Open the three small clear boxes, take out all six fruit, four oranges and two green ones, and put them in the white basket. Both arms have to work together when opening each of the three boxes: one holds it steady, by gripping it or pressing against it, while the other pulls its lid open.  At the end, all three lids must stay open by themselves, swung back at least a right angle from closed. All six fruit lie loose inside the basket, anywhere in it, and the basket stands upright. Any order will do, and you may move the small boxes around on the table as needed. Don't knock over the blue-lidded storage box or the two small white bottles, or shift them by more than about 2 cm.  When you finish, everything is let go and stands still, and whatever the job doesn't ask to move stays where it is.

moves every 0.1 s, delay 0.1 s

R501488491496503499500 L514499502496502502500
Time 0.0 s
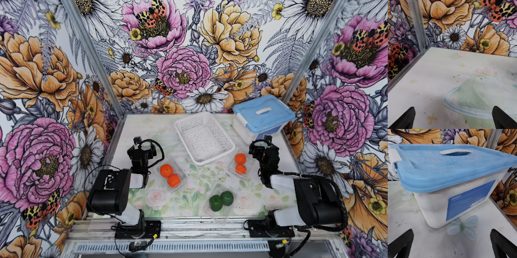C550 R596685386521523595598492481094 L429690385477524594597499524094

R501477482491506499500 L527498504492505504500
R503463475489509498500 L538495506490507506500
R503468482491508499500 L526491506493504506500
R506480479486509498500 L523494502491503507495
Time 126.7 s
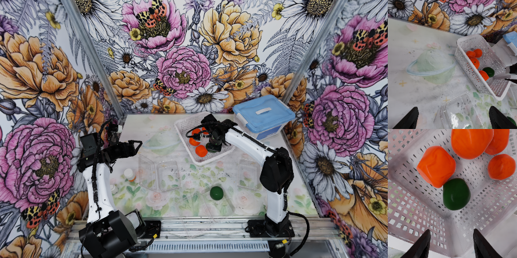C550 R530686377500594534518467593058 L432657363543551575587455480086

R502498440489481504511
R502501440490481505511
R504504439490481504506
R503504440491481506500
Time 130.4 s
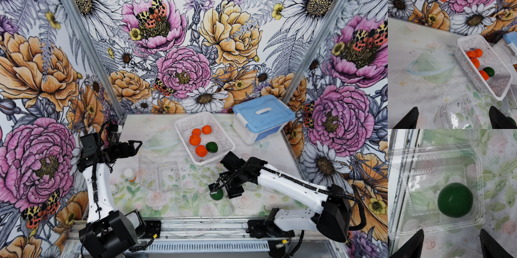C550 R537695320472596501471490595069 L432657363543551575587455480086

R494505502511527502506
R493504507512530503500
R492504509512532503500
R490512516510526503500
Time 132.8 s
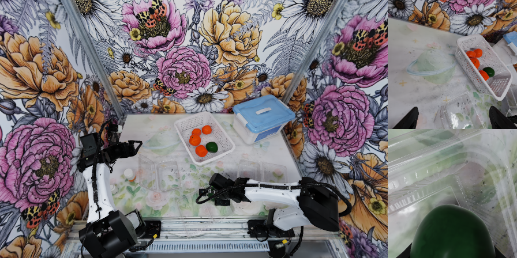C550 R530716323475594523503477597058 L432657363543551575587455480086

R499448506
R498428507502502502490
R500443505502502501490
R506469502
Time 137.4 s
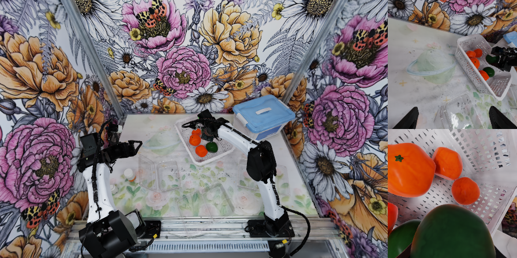C550 R523693408499583555532448579058 L432657363543551575587455480086

R498537502
R498538501
R497535502
R497533502
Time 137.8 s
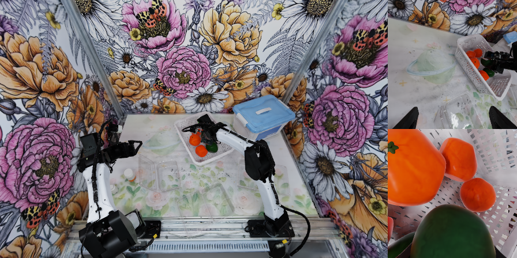C550 R523703408499583555532448579058 L432657363543551575587455480086

R498533501
R499528500500498499522
R500523499500498499522
R499515499500498499519
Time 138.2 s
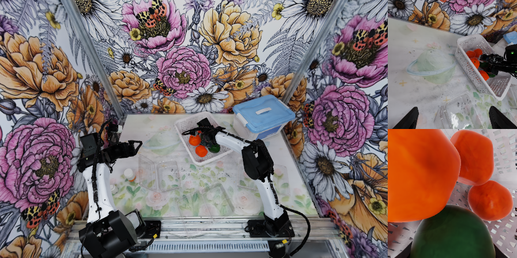C550 R522709409499583556532447579078 L432657363543551575587455480086

R500511498
R500505497
R501500496
R501481496
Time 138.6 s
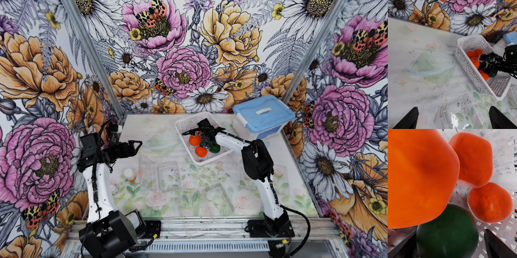C550 R522709409498582556532447578079 L432657363543551575587455480086

R500462497
R499441498
R500430497
R516445485500499496500
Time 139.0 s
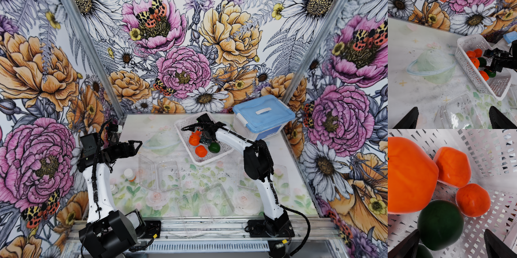C550 R520695411498582557532446578079 L432657363543551575587455480086

R531463475500500492500
R543479467500500489500
R534486477501500491500
R532484481503500492500
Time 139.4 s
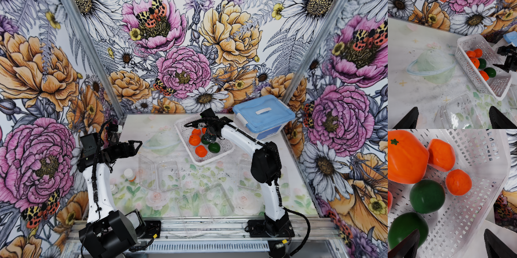C550 R530686404504582557529445578079 L432657363543551575587455480086

R532482482505500492500
R538481477506500491500
R529480485506500494500
R528476487508500494500
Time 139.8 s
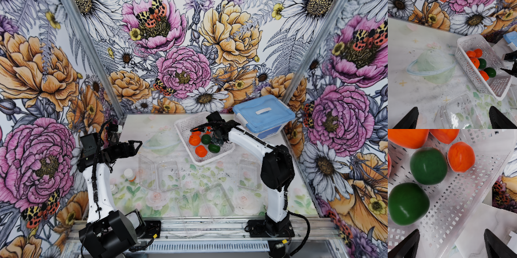C550 R540683397511581558526441577079 L432657363543551575587455480086

R530478486508500494500
R537482479506500491500
R529483485506500494500
R529480486507500494500
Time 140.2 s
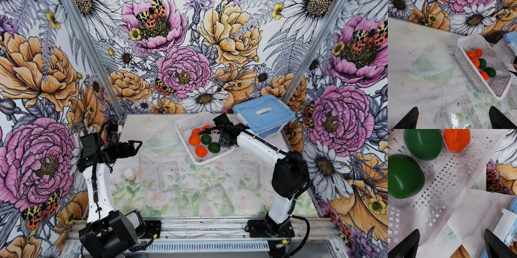C550 R549679392516577562523436574079 L432657363543551575587455480086

R531482484507500493500
R537483479506501491500
R528484485506501493500
R528482485506500493500
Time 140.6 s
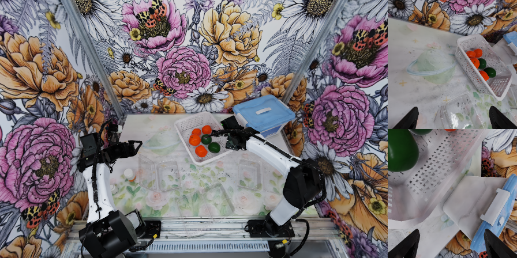C550 R558674387521573565520432570079 L432657363543551575587455480086

R531485483506500492500
R539485478505500490500
R530486484505500492500
R529484484506500492500
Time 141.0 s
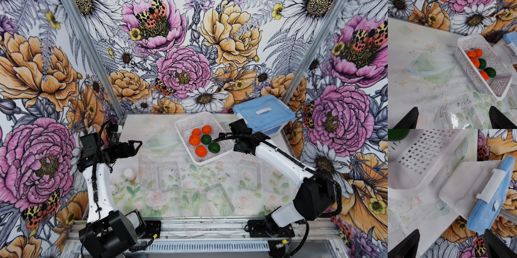C550 R568670382526569567516428567079 L432657363543551575587455480086

R530486483505500491500
R537487478505501490500
R529487484505501492500
R529487483505500492500
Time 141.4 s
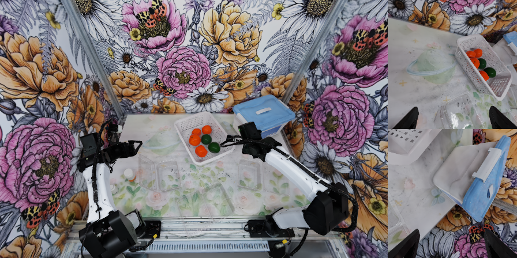C550 R577666376532564570513424564079 L432657363543551575587455480086

R530488482504500491500
R535489479504500490500
R527488484504500492500
R523490487504500493500
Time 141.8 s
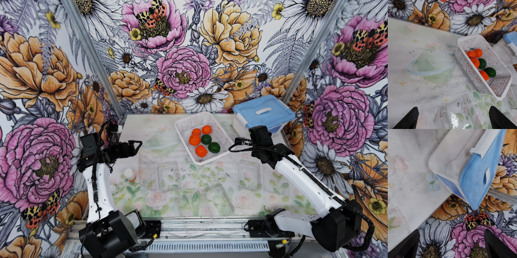C550 R587662371537559572509421560079 L432657363543551575587455480086

R519494489503499493500
R519497489502499493500
R516495490502499494500
R513494492503499495500
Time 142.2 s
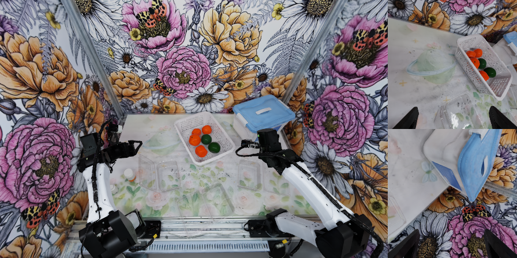C550 R593660367540556573505419559079 L432657363543551575587455480086

R510496494502499496500
R509499494502499496500
R508499495502499496500
R508499495502499497500
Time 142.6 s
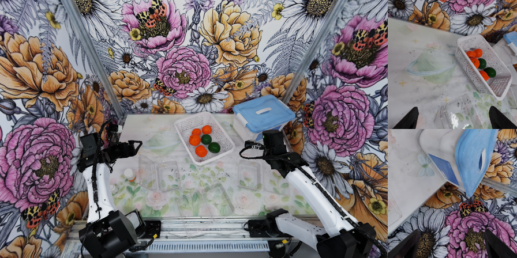C550 R596658366541554574503419558079 L432657363543551575587455480086

R508498495502500497500
R505498497502499498500
R502501498
R501502499
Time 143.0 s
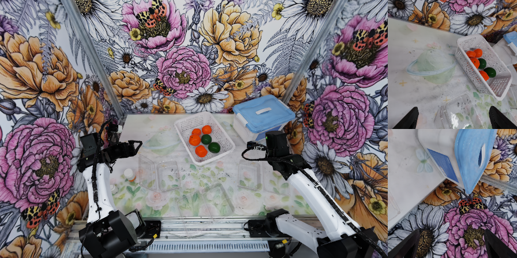C550 R598657365543552574502418557079 L432657363543551575587455480086

R500503499
R499502499
R499502499
hold
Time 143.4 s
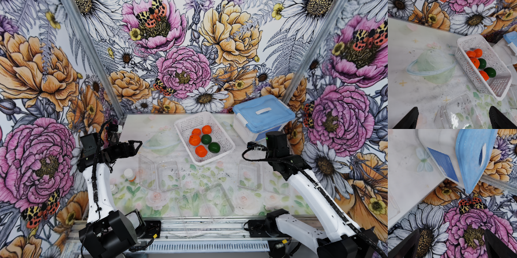C550 R598658364543552574501418557079 L432657363543551575587455480086

hold
hold
hold
hold
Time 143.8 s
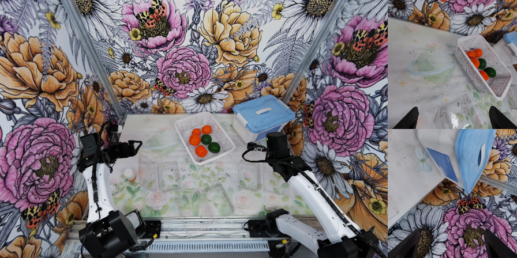C550 R598658365542551575501417556079 L432657363543551575587455480086

hold
hold
hold
hold
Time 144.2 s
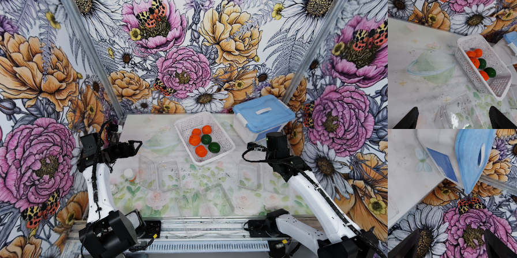C550 R598658365542551575501417556079 L432657363543551575587455480086

hold
hold
hold
hold
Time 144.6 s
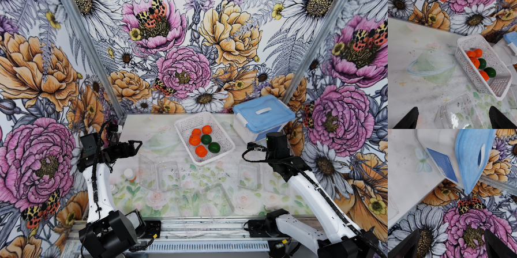C550 R598658365542551575501417556079 L432657363543551575587455480086

hold
hold
hold
hold
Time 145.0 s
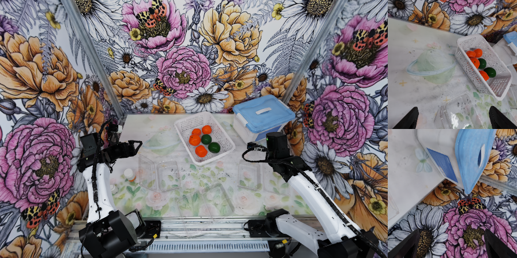C550 R598658365542551575501417556079 L432657363543551575587455480086

done
